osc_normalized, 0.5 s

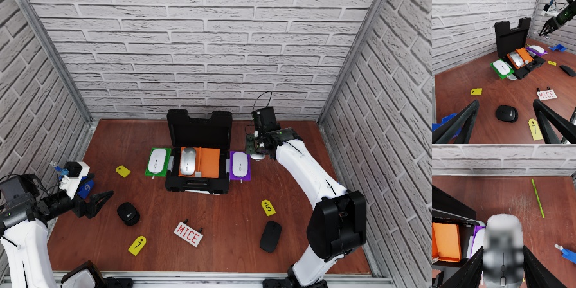R 430 -201 205, 60 2 -80, 2 -100 -2, 56. L 239 293 244, 72 -57 -41, -62 -78 -1, 91. Camera -119 -43 881, 63 -1 -77, 0 -100 2

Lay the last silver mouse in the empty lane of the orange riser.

[-0.097, 0.355, -0.046, -0.011, -0.142, -0.018, -0.07, 0.000, 0.000, 0.000, 0.000, 0.000, 0.000, -1.00]
